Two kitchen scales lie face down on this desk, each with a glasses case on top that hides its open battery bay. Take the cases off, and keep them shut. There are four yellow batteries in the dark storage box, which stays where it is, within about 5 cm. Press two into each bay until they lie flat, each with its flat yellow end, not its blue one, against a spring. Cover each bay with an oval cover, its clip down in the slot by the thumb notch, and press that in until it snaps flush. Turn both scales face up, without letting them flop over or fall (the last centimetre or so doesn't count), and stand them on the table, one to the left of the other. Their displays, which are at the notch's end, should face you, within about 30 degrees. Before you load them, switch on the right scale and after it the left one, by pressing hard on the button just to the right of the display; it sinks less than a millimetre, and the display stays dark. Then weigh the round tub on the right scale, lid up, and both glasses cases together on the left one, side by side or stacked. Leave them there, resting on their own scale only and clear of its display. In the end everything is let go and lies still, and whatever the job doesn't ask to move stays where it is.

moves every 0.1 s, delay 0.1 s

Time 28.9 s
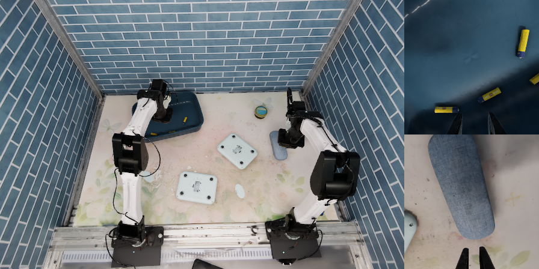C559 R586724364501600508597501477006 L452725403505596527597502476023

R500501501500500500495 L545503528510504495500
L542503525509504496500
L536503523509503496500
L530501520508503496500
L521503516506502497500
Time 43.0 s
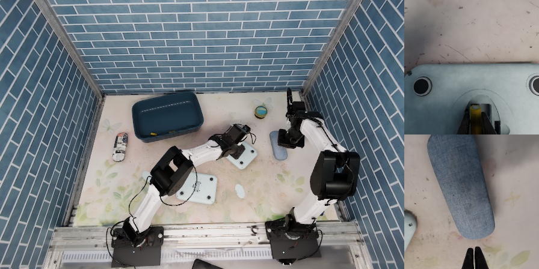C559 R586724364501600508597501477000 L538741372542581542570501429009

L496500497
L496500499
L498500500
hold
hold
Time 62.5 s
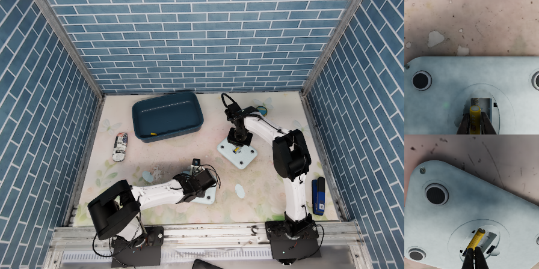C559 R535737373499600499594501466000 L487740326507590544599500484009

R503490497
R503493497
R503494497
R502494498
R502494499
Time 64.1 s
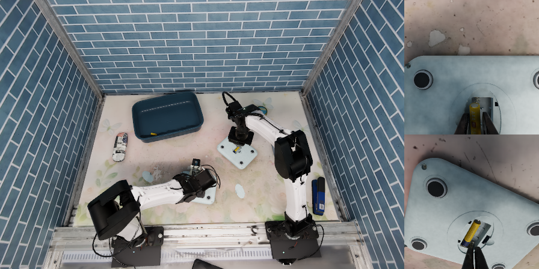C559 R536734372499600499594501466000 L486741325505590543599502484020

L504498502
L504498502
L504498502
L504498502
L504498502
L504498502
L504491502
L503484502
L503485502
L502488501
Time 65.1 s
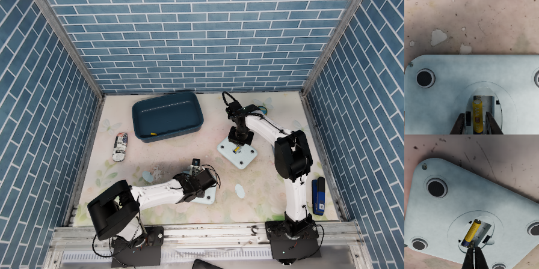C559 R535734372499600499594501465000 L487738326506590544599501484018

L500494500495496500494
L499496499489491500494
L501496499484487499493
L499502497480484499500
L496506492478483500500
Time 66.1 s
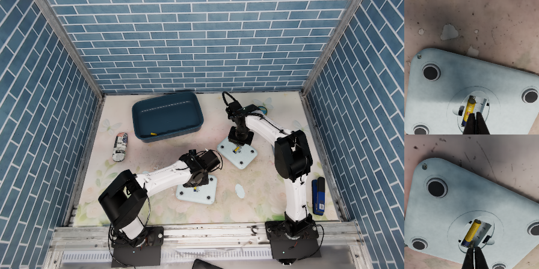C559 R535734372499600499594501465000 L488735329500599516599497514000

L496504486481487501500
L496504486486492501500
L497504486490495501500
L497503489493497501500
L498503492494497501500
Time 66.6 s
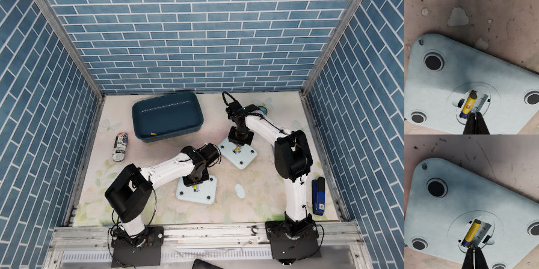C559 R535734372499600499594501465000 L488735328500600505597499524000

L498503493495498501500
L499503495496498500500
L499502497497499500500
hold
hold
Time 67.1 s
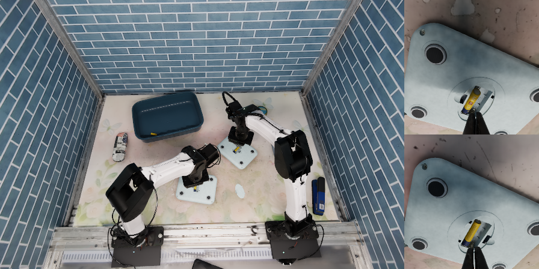C559 R535734372499600499594501465000 L487736326499600500597501526000

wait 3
L500506502
L499513502501499500500
L500517502
L499519501
L498520500
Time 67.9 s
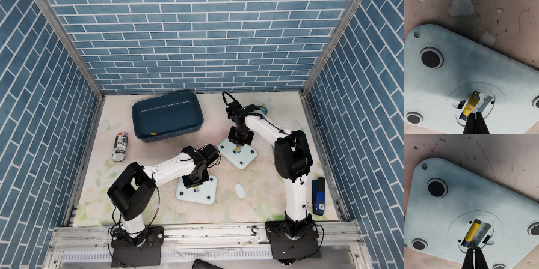C559 R535734372499600499594501465000 L488739326499600500596501526000

L498519500
L498519500
L497520499
L497523499
L496527498
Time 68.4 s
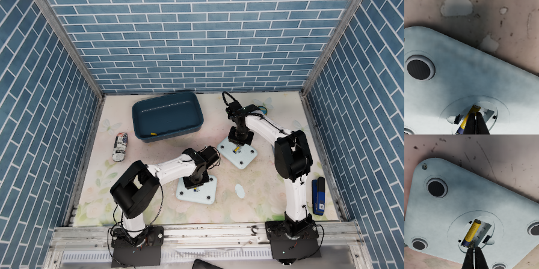C559 R535734372499600499594501465000 L488742327500600500596500527000

L495527497
L496527497
L496526497
L495527497
L495527497
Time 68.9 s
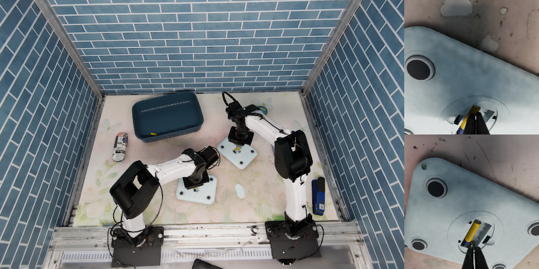C559 R535734372499600499594501465000 L488742327501600501596499527000

L496526498
L495526497
L496526497
L495517497
L495508497
L495499497
L495490497
L496481498
L497472499
L498476500
L497482499
L496490498
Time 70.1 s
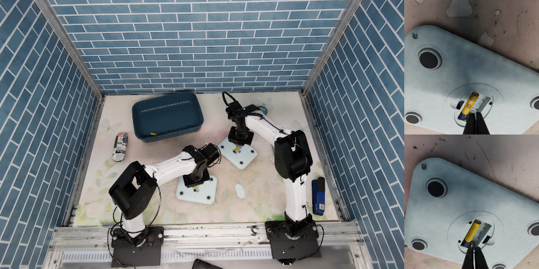C559 R535734372499600499594501465000 L488737327499600499596501527000

L497493498
L498493500
L499493500
L499493501
L499496500
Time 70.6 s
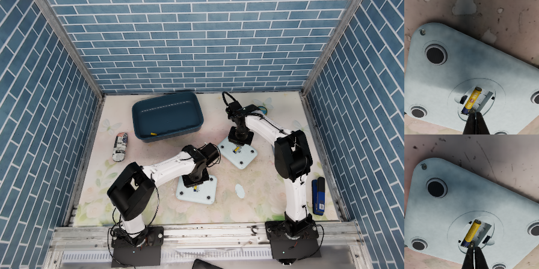C559 R535734372499600499594501465000 L487735326499600500596501527000

hold
hold
L498502500
L498501500
L499502500
L499501500
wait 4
L499479504499503499517
L498457509499506499517
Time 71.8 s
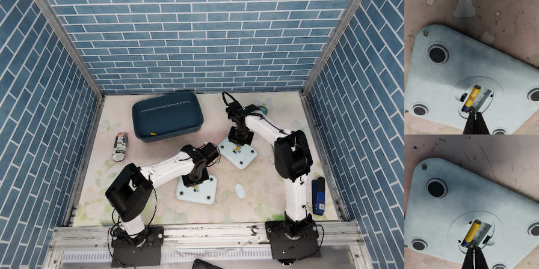C559 R535734372499600499594501465000 L487734326499600500596501527005

L499448518501511497514
L501449524503515495500
L496466524503520497500
L496478527504524498500
L498487531505527497500
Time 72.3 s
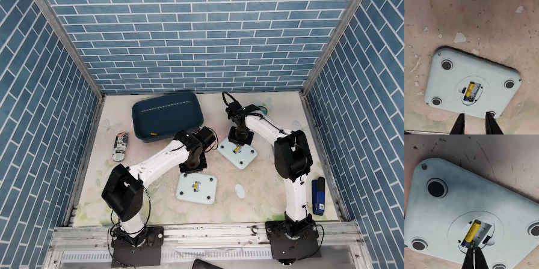C559 R535734372499600499594501465000 L485718336503600505599496514018

L501491536507528496500
L503497541508530496500
L505500543508531496500
L508500546510532494500
L510499548511532493500
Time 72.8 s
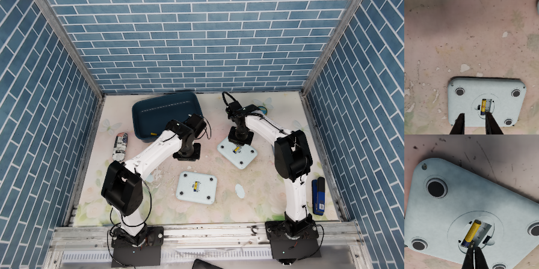C559 R535734372499600499594501465000 L481716349507599511599495485018

L511498549511532493500
L512498550512532492500
L512498550512532492500
L511498549512532492500
L512497549512533492500
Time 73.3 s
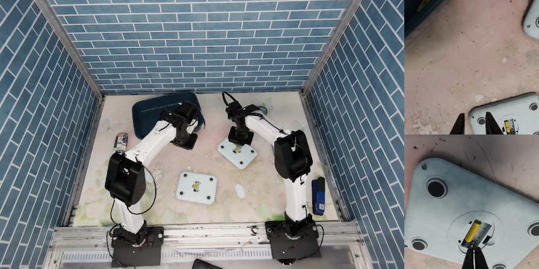C559 R535734372499600499594501465000 L479716365517597517589493454018

L512497549512533492500
L512497548512533492500
L512498548512533492500
L512499547512533491500
L511500544512532492500
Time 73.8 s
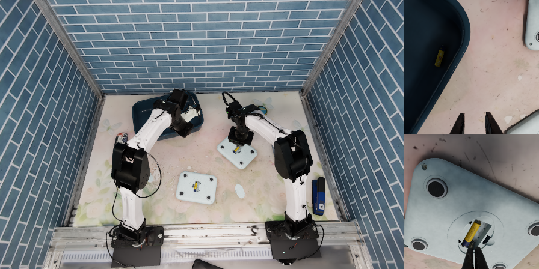C559 R535734372499600499594501465000 L478716382528594521568495427018

L510504541510532492500
L510506539510531492500
L510514536508530493500
L509521531507529494500
L510531522503524495500
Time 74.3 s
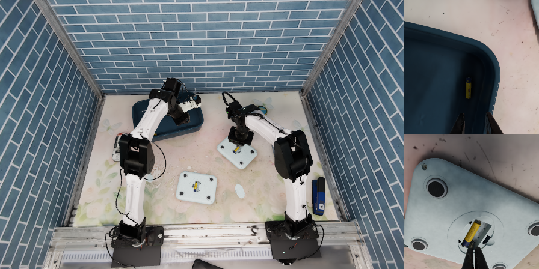C559 R535734372499600499594501465000 L476719399539590521543502410018

L510537513501519496500
L510534506499514496500
L512528504499510496500
L512522505500508496500
L512516505500506495500
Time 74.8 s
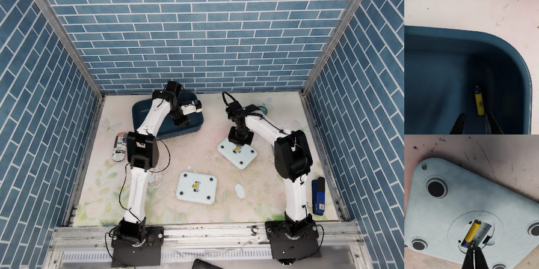C559 R535734372499600499594501465000 L476731401540591513531500405018

L513515504499505496500
L514515503499504496500
L514515502498504496500
L512513500498504496500
L512513501498503496500
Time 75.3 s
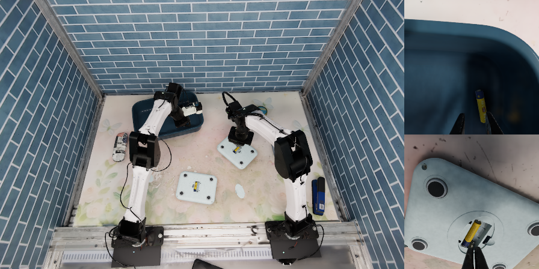C559 R535734372499600499594501465000 L477735402539591511530498405018

L512513499498503496500
L513514500498503496500
L514515500498503496500
L514514500498503496500
L514510500499503496500
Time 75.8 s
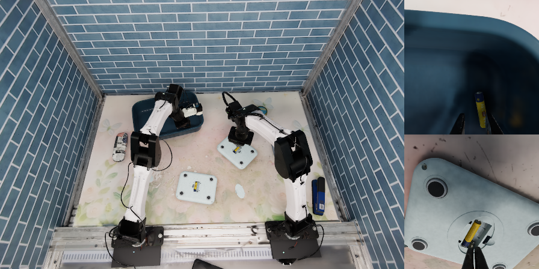C559 R535734372499600499594501465000 L477738401539592508530496405018

L513506501500503496500
L512505502500503496500
L512505502500503496500
L512505502500503496500
L510507499499503496500
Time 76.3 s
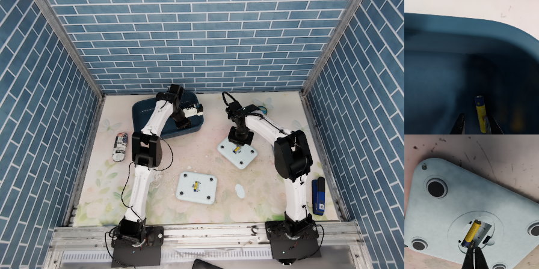C559 R535734372499600499594501465000 L478738402540591508529496404018

L508505498499502497500
L505501500500502497500
L502499501
L501499502
L500500502
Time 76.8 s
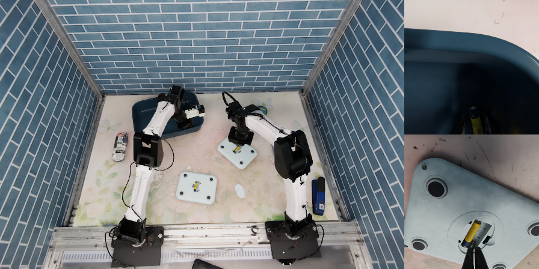C559 R535734372499600499594501465000 L480739401543590506527494404018

L499500502
L499500502
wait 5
L500502500
L500505500499499501500
L501508500
L500510500498498501500
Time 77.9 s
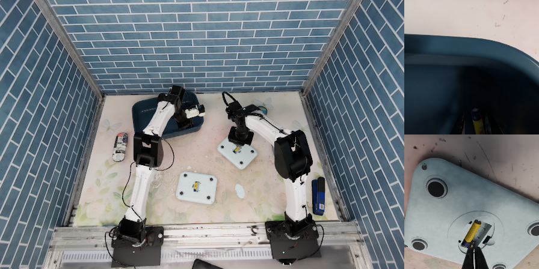C559 R535734372499600499594501465000 L481740402543590506526494404018

L500509500498498501500
L500507501
L500504501
hold
hold
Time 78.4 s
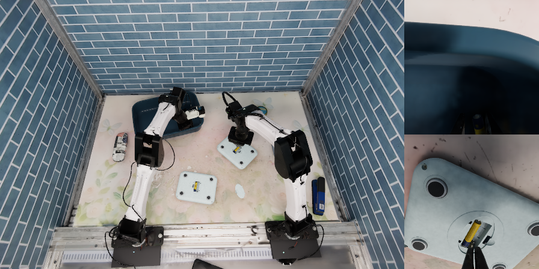C559 R535734372499600499594501465000 L481743402543590505526493404018

hold
L499500500500498501494
L499500499500498501494
L499500499499499501491
L499498498499499501493
L499498498499499501494
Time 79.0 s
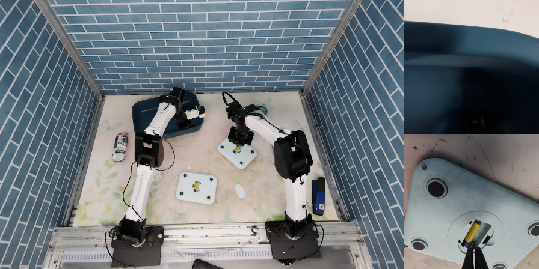C559 R535734372499600499594501465000 L481743402543590506528493404009

L499499499500500501495
L499499499500500501495
L499499499500500501495
L499499499500500501504
hold
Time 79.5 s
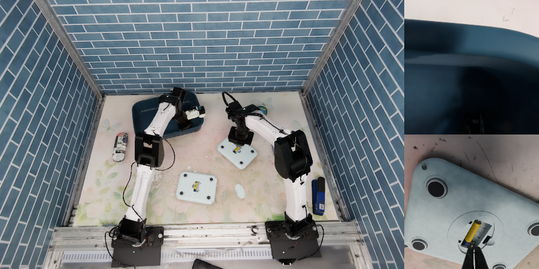C559 R535734372499600499594501465000 L481743402542590506528493404009

hold
hold
hold
hold
hold
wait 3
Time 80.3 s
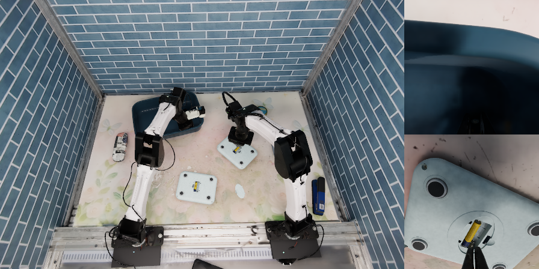C559 R535734372499600499594501465000 L481743402541591506528494404009

L499492501502500499500
L498486502503500498500
L495471503506500497500
L493457506510499496500
L498439503511495496500
L502426502512491496500
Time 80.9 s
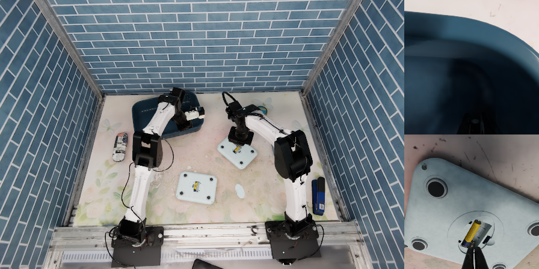C559 R535734372499600499594501465000 L479737398541591507529494404009

L505424499511487496500
L507431494508485497500
L511449488505483498500
L512465486503481498500
L511484483501478498500
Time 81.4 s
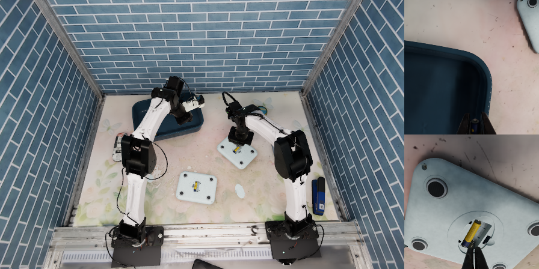C559 R535734372499600499594501465000 L481713392538590520544501410009

L511493487503476498500
L511502490504474497500
L513506493506473497500
L514512495506472496500
L515515496507471496500
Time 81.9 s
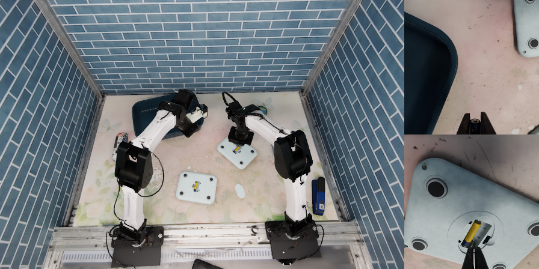C559 R535734372499600499594501465000 L485720379528593524567500426009

L512506505508478495500
L512506505508477495500
L513508504508476495500
L510504504507480495500
L513509500506480495500
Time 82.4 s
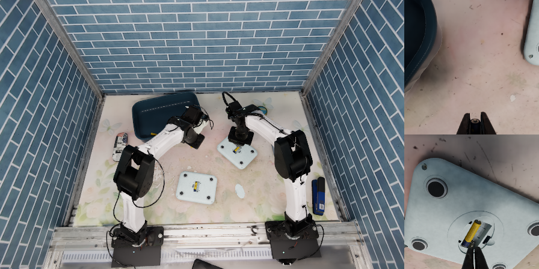C559 R535734372499600499594501465000 L488730371519594530583501445009

L514509501507479495500
L511507502507482496500
L511507505506484496500
L509506510507487495500
L508508510506488495500
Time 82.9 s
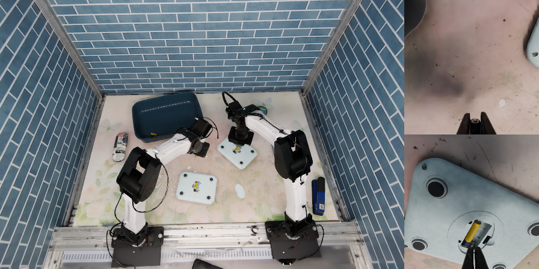C559 R535734372499600499594501465000 L492736367513593534592502460009

L506511511505492496500
L506510514505494497500
L508511515505497497500
L506514513503498498500
L505516511502498499500
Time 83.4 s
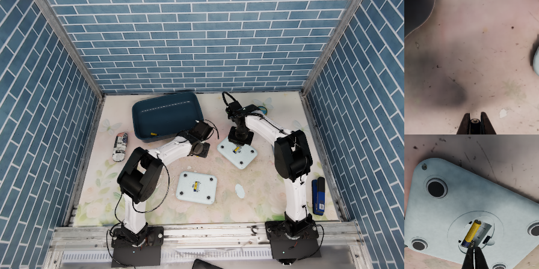C559 R535734372499600499594501465000 L492738368513592538594501466009

L505514510
L504512510
L504511509
L504511509
L503512508
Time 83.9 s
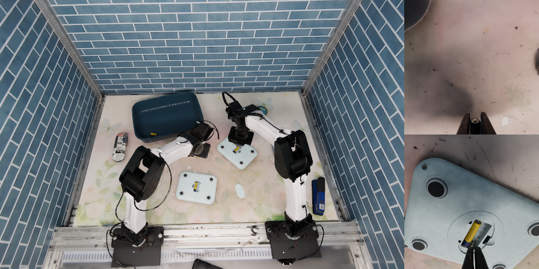C559 R535734372499600499594501465000 L493740369513592538594500467009

L503512508
L503510508
L504509508
L503508508
L503508508
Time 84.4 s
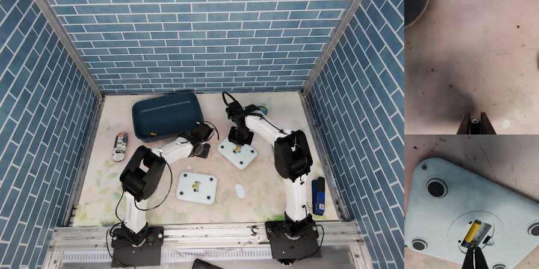C559 R535734372499600499594501465000 L493742369513592538594500467009

L503507507
L502503506
L502498505
L501498503
L501498502
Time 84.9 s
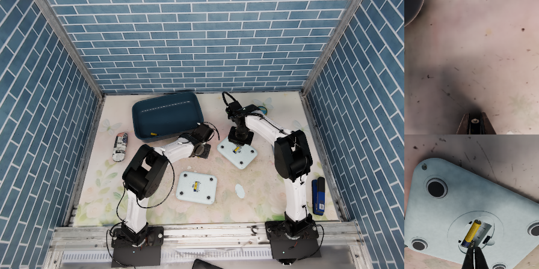C559 R535734372499600499594501465000 L493744370513591539595501468009

L501498501
L501498501
L501498501
L501498501
L501498501
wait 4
L500501500500500500514
